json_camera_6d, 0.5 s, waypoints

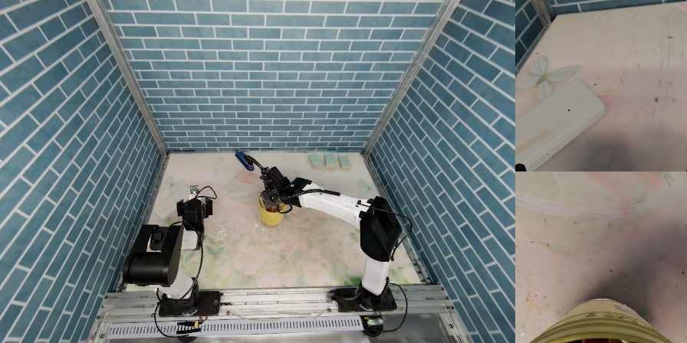R 48 106 882, -24 15 96, 91 -32 28, 30. L -271 126 915, -28 -43 86, 96 -4 29, 93. Camera 876, 1 -64 -77
{"right": {"position": [0.048, 0.106, 0.882], "rotation": [-0.348, -0.936, 0.060, 0.905, -0.319, 0.281], "gripper": 0.030}, "left": {"position": [-0.271, 0.126, 0.915], "rotation": [0.086, -0.904, -0.419, 0.956, -0.044, 0.291], "gripper": 0.093}}

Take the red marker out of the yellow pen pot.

{"right": {"position": [0.043, 0.105, 0.886], "rotation": [-0.359, -0.932, 0.054, 0.896, -0.327, 0.301], "gripper": 0.017}, "left": {"position": [-0.271, 0.126, 0.914], "rotation": [0.086, -0.904, -0.419, 0.956, -0.044, 0.291], "gripper": 0.093}}
